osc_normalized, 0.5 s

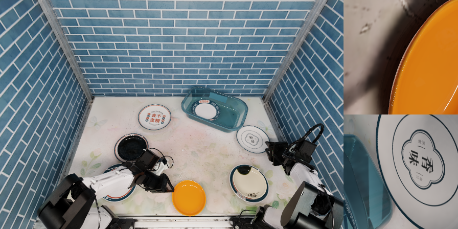R 318 -411 111, 78 12 -61, -60 -12 -79, 31. L 140 62 49, -14 -68 -72, -15 -70 70, 31. Camera -121 60 890, 63 -1 -77, -1 -100 1

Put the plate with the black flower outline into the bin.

[-0.037, -0.035, -0.169, 0.002, -0.003, -0.036, 0.32, 0.000, 0.000, 0.000, 0.000, 0.000, 0.000, 0.30]
